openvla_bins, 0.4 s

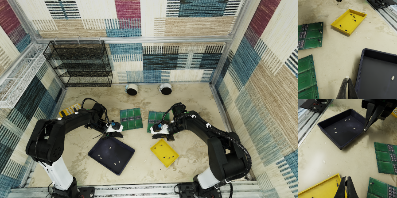R 31 197 818, -80 47 37, -25 -83 51, 4. L -155 205 869, 80 50 33, -25 78 -57, 3. Camera 884, -1 -63 -77

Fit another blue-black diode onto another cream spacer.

108 109 124 108 102 177 0 156 124 125 111 157 85 0
